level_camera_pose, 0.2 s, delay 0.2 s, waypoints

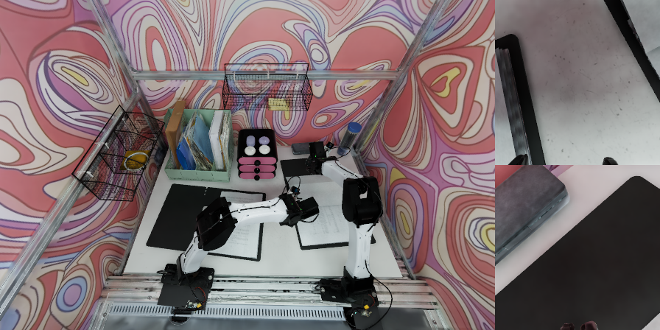R 343 817 676, 29 71 64, 80 20 -57, 2. L 121 801 393, -6 85 52, 88 29 -37, 43. Camera 891, -2 77 63, 100 2 0
R586704419529571564580520443002 L530700348494585552588529463043

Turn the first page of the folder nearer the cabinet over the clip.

R583702426513561578595513473001 L514703342459579546585552487044
